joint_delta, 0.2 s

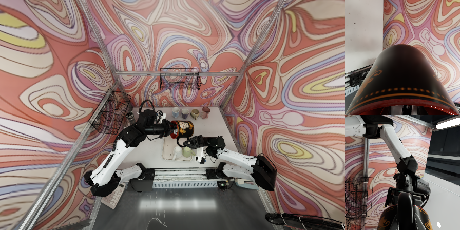R joints 47 65 29 72 -53 -74, 99 -10 382, -24 90 37, -14 -41 90, 16. L joints -40 63 86 -49 30 -75, 176 46 420, 26 -89 -38, 10 -37 92, 28. Camera -121 71 903, 63 -1 -77, -1 -100 1

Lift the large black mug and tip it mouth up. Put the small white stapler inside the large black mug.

R500500500500500500485 L495502494511486496472
